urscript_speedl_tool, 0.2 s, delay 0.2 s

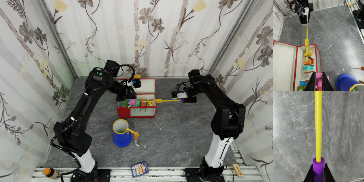R 328 757 541, -12 98 16, -3 -17 99, 16. L -4 585 444, 73 68 8, -4 17 -98, 12. Camera 891, 1 77 63, 100 -1 0

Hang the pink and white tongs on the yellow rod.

speedl(in_tool([0.000, 0.000, 0.000, 0.00, 0.00, 0.00]), a=5) # right
rq_move(253) # right
speedl(in_tool([-0.055, -0.096, -0.018, -0.04, 0.28, -0.33]), a=5) # left
rq_move(255) # left
